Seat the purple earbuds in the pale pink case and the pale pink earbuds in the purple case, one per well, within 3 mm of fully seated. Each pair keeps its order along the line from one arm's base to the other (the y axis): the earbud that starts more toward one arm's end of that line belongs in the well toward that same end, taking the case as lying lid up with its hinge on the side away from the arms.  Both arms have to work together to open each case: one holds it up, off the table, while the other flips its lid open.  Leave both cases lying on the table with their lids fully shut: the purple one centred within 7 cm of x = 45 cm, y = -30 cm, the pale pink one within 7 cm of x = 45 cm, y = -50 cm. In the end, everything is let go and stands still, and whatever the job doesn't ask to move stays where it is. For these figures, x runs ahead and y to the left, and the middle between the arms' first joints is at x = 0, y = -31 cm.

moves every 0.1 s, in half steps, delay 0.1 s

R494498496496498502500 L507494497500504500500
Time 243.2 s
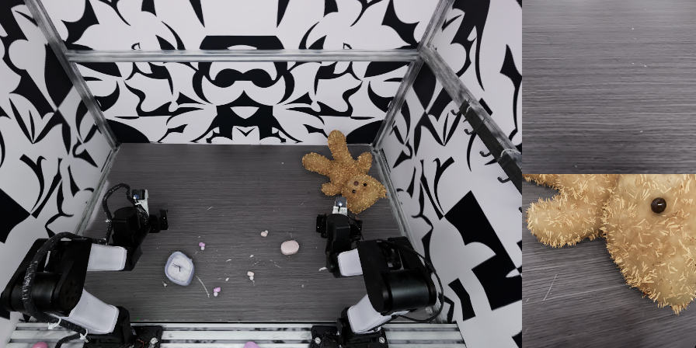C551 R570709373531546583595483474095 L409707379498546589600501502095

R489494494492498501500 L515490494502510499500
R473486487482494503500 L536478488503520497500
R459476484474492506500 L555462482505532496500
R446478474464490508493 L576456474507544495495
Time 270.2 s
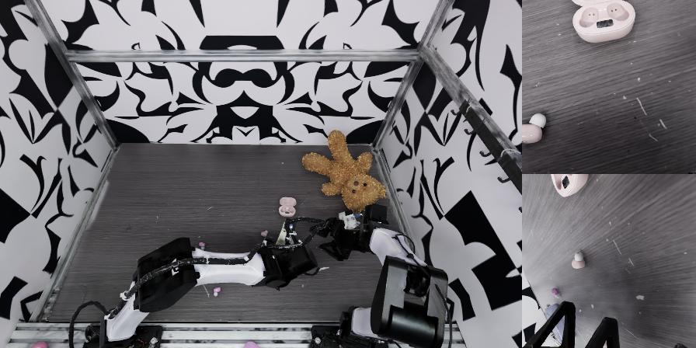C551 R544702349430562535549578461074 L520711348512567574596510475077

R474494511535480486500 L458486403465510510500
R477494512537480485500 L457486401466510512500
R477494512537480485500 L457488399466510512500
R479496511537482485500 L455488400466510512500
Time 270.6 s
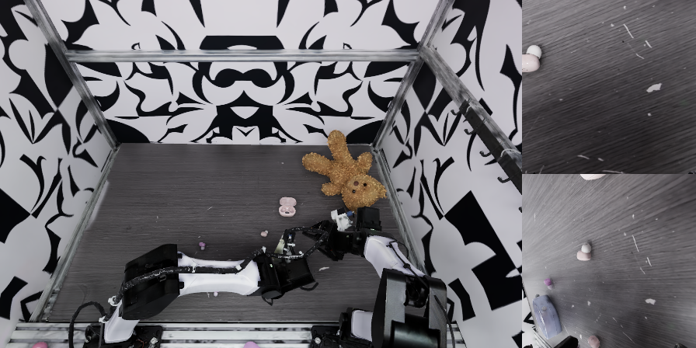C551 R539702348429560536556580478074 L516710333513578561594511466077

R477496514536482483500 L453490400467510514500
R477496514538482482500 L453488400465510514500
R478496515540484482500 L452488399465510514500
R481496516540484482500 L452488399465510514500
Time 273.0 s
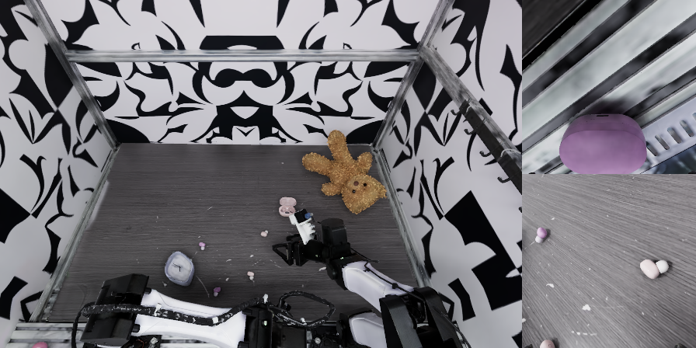C551 R517702345423550541563548561074 L500708276500600501578501437077

R495492519521500494500 L490486497
R497494519517502495500 L495494498
R499492520513502495500
R499492520513504495500
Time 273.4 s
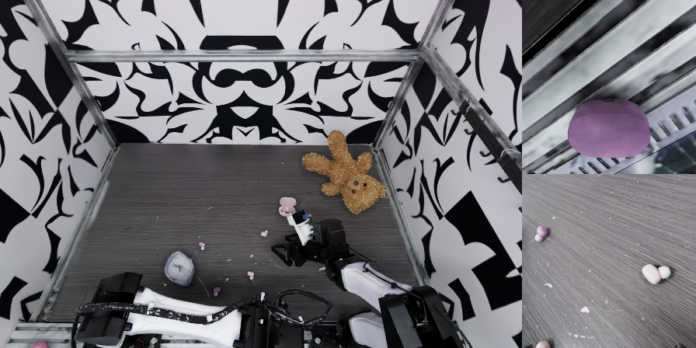C551 R516702345423549542563544564074 L499706275499600500579501439077

R501494519511504495500
R501492519511504495500
R500492517510502498500
R499492513508502499500
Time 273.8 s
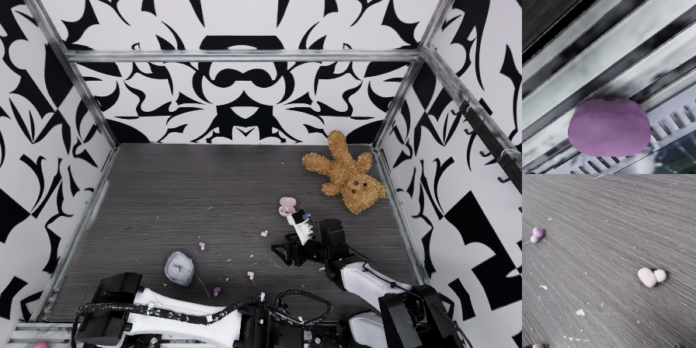C551 R517702346424549543564541565074 L499706275499600500579501439077

R499494509
R499494507
R499496503
hold
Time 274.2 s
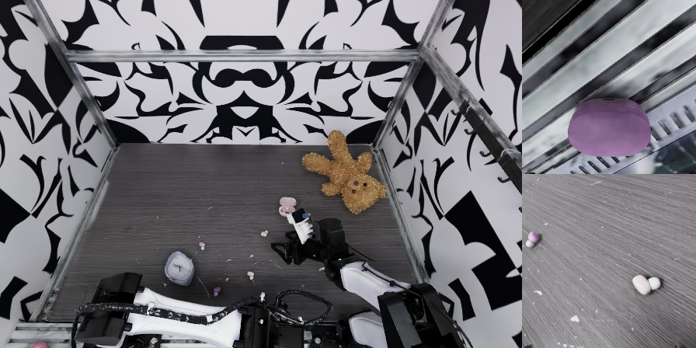C551 R517702347425548545565539565074 L499706275499600500579501439077

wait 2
L500508500
L500514500499498498500
L497526499
L491538499499494498500
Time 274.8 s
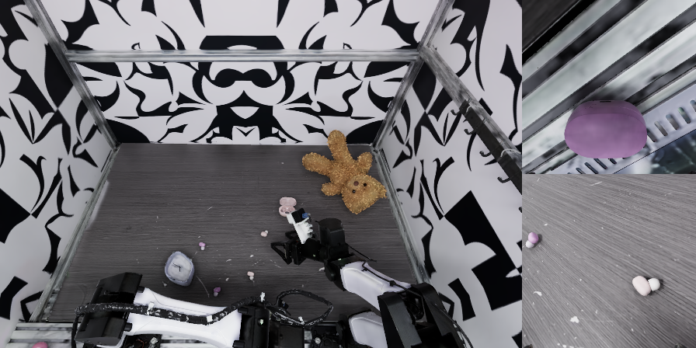C551 R516702348425548546565539566074 L499706275501600500579499439077

L487536499
L488534498
L495528498
L495528498499496498500
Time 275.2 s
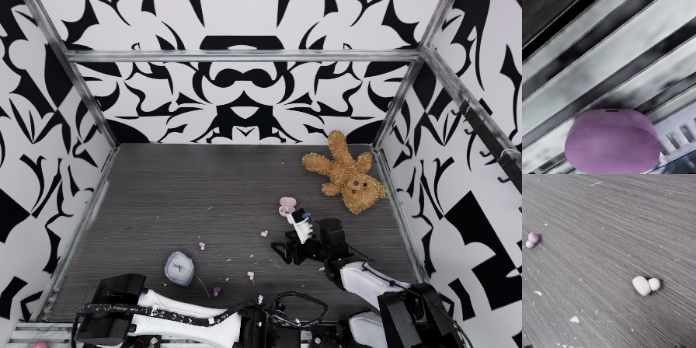C551 R516702347425548546565539566074 L498711275500600500580500440077

L493526499
L494526500
L492526501
L492528501
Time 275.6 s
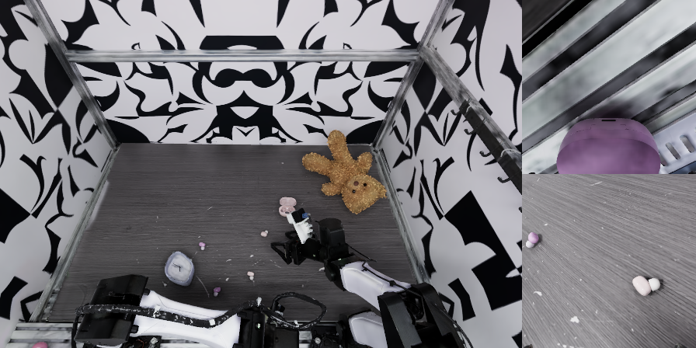C551 R516702347425548546565539566074 L498713275502600500580498441077

L489528500
L487528501
L487526501
L486524502500498506500
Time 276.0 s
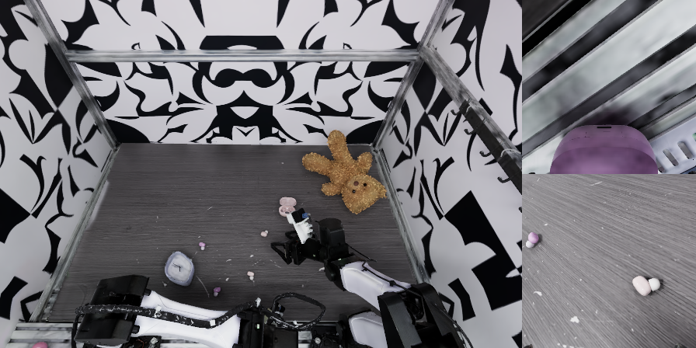C551 R516702347425548546565539566074 L499714275504600500581497441077

L486522502500498506500
L486522502499498507500
L483522500499498507500
L483522500499498507500
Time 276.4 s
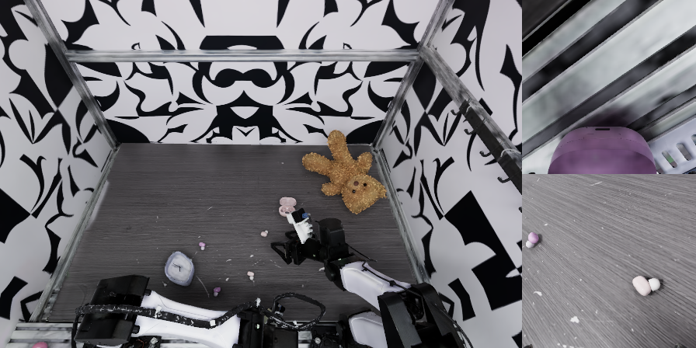C551 R516702348425548546565539566074 L499714275504600500581497441077

L486518502500498506500
L493512503
L498508501
L496508502
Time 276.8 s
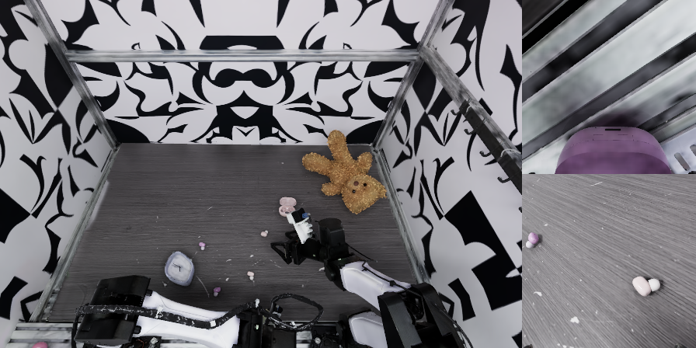C551 R516702348425548546565539566074 L498716275502600499581498441077

L496506502
L498504501
hold
hold
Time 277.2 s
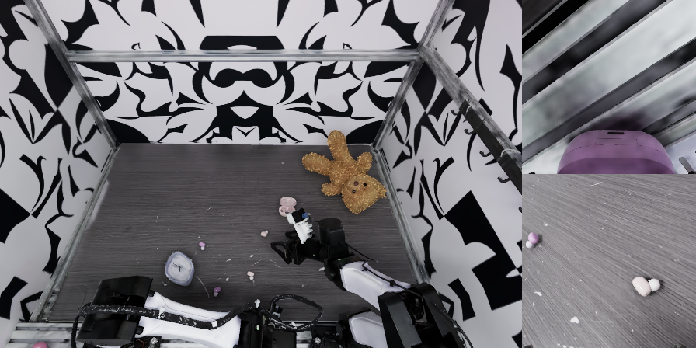C551 R516702348425548546565539566074 L497717275501600499581499442077

L501500502500500500495
L501498502500500500495
L501498502500500500491
L500498500500500500491
L502498499500500500491
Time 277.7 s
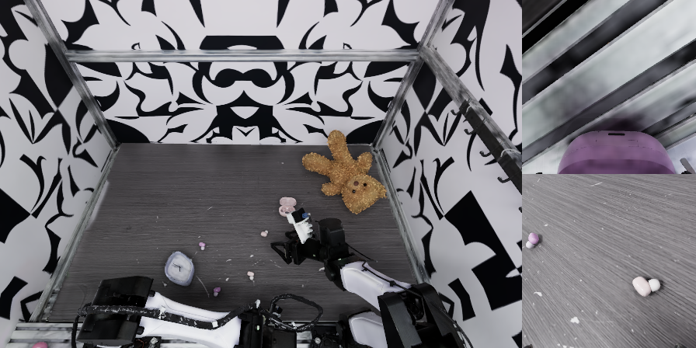C551 R516702348425548546565539566074 L497717275501600499581499442068

L502498499500500500491
L503498501499500498491
L503498501499500498491
L502498499499500498491
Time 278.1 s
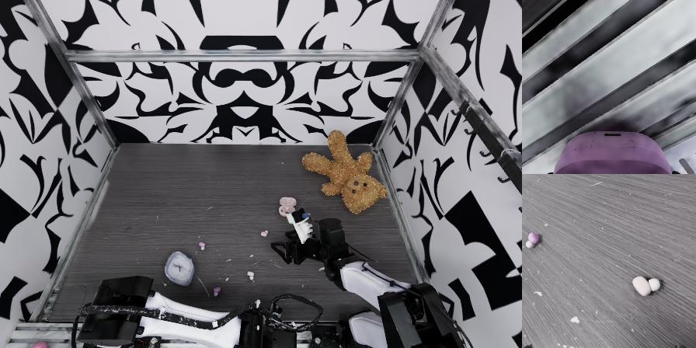C551 R516702348425548546565539566074 L497717275501600499581499442059

L501498497500502500495
L502498499500502500495
L502492499500500500495
L503486501499500498506
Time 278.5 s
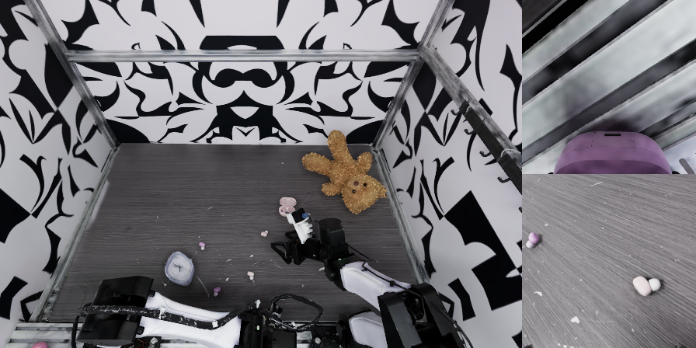C551 R516702347425548545565539566074 L497717275501600499581499442058

L502474504499498498500
L499460509499494498500
L498448522497484497500
L494440537494474496500
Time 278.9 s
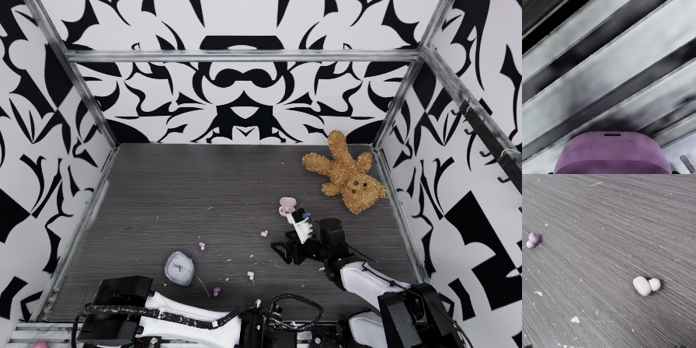C551 R516702347425548545565539566074 L497716275500600499582500442059

L490438554493462494500
L486440562493456494500
L485446564491452495500
L483452565491450495500
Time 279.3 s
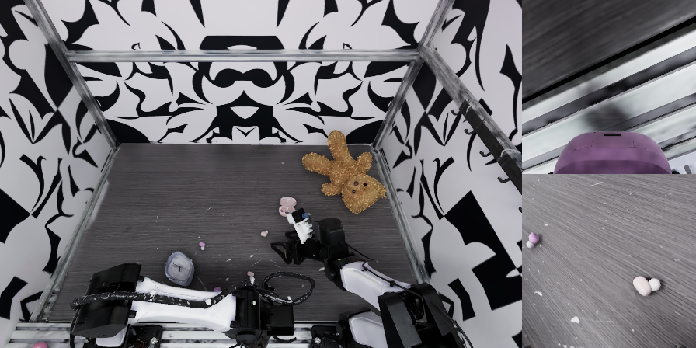C551 R516702347425548545565539566074 L495711284501600497591498459059

L483456563491448495500
L484456561491448493500
L484458561491448493500
L484460561489448494500
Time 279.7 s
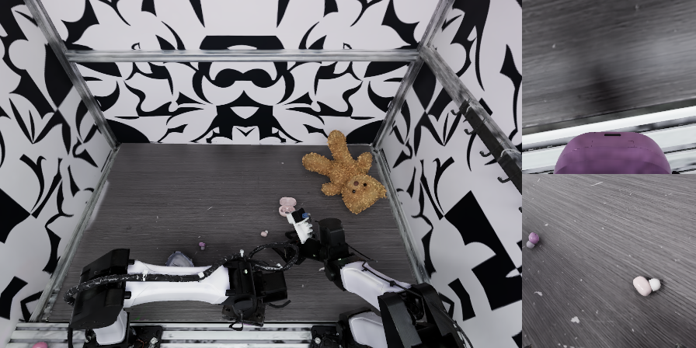C551 R516702347425548545565539566074 L493707296503600494599496484059

L482462561489448494500
L484460561491450493500
L486458560493450492500
L488458561493450492500
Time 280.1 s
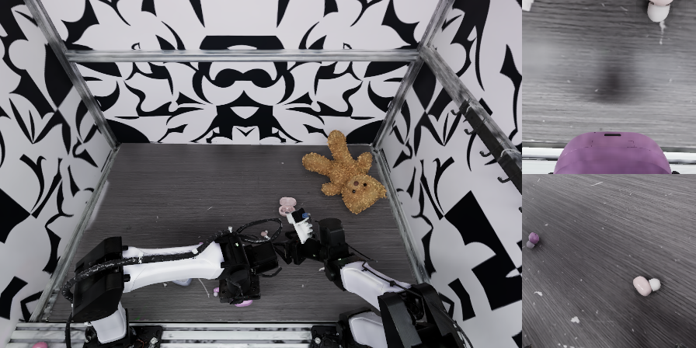C551 R516702347425548545565539566074 L489706307505599490599496512059

L488460561493448492500
L488462561491448493500
R494498500503498501500 L486466562491448493500
R487498499507496501500 L486470562491448493500
